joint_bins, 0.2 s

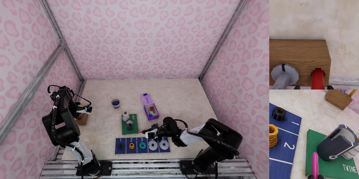R joints 42 92 19 48 -35 -49, 190 2 82, 15 92 -36, 86 6 51, 6. L joints 27 103 82 -68 1 115, 301 452 113, 2 0 -100, -100 -4 -1, 32. Camera -115 61 884, 64 0 -77, -1 -100 -1

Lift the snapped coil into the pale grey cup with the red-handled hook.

128 128 128 128 128 128 0 122 125 146 109 129 127 91
